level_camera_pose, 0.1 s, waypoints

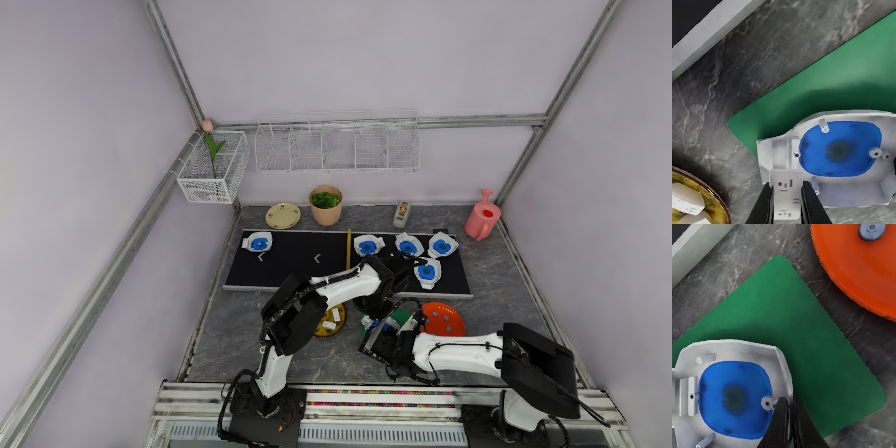R 155 867 276, 12 83 54, 76 27 -59, 5. L 83 835 339, 0 100 -1, 78 0 -62, 18. Camera 894, -2 76 65, 100 3 0
R539717319512583554576527441005 L521709335500600499578500438018

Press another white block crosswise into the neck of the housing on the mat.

R539717319513584552576525440000 L519712335499600499578500437000
